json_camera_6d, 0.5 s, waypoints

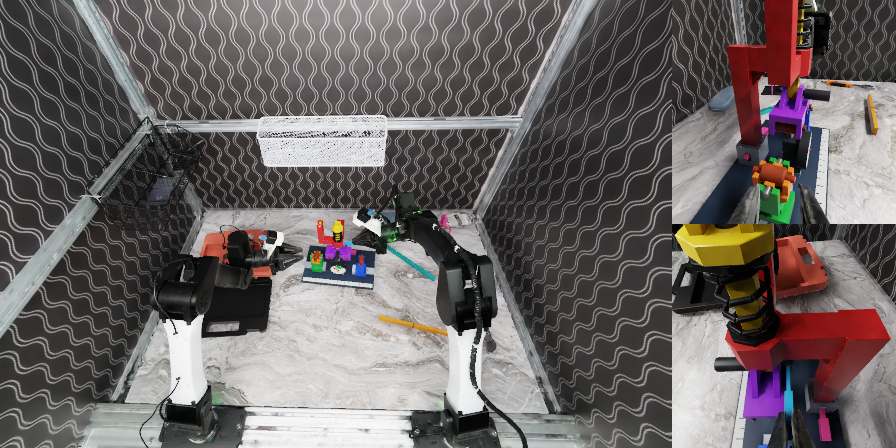R 65 53 892, -86 24 46, 14 -74 65, 5. L -120 97 918, 99 -10 13, 16 74 -66, 28. Camera 870, -3 -66 -75
{"right": {"position": [0.065, 0.053, 0.892], "rotation": [-0.497, -0.624, -0.603, 0.140, -0.744, 0.653], "gripper": 0.005}, "left": {"position": [-0.120, 0.097, 0.918], "rotation": [0.030, -0.669, -0.742, 0.158, 0.737, -0.658], "gripper": 0.028}}

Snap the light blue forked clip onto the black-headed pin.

{"right": {"position": [0.061, 0.056, 0.891], "rotation": [-0.495, -0.622, -0.606, 0.135, -0.745, 0.654], "gripper": 0.000}, "left": {"position": [-0.120, 0.097, 0.918], "rotation": [0.033, -0.669, -0.743, 0.160, 0.737, -0.657], "gripper": 0.028}}
